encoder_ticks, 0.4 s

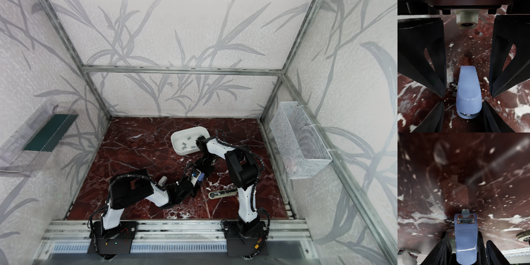R joints 28 116 78 -62 -20 66, 260 -101 33, -30 23 -92, -64 -77 2, 49. L joints -66 118 41 44 -25 -14, 242 -80 13, 68 -54 -50, -62 -79 0, 48. Camera -130 -64 901, 63 -2 -78, -1 -100 3
2362,3368,2932,1345,1820,2797,49,1300,3388,2515,2552,1766,1888,48

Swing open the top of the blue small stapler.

2362,3368,2932,1345,1820,2797,50,1299,3397,2516,2550,1776,1894,48
